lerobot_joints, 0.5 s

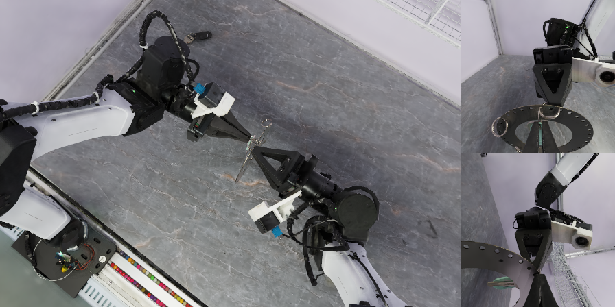R joints 30 123 59 78 -62 -70, 335 63 178, -5 99 11, 13 -10 99, 2. L joints -6 97 48 21 74 28, 348 108 172, 14 -98 -14, -99 -14 0, 2. Camera 169 7 769, 22 16 -96, 58 -81 0
{"right_j1.pos": 30.0, "right_j2.pos": 123.0, "right_j3.pos": 59.2, "right_j4.pos": 77.9, "right_j5.pos": -61.9, "right_j6.pos": -69.8, "right_grip.pos": 2, "left_j1.pos": -5.6, "left_j2.pos": 97.3, "left_j3.pos": 48.4, "left_j4.pos": 20.6, "left_j5.pos": 74.1, "left_j6.pos": 27.9, "left_grip.pos": 2}

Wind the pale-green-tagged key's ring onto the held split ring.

{"right_j1.pos": 30.0, "right_j2.pos": 123.1, "right_j3.pos": 58.7, "right_j4.pos": 77.8, "right_j5.pos": -60.5, "right_j6.pos": -69.5, "right_grip.pos": 0, "left_j1.pos": -7.8, "left_j2.pos": 86.4, "left_j3.pos": 34.1, "left_j4.pos": 45.3, "left_j5.pos": 58.5, "left_j6.pos": 9.7, "left_grip.pos": 0}
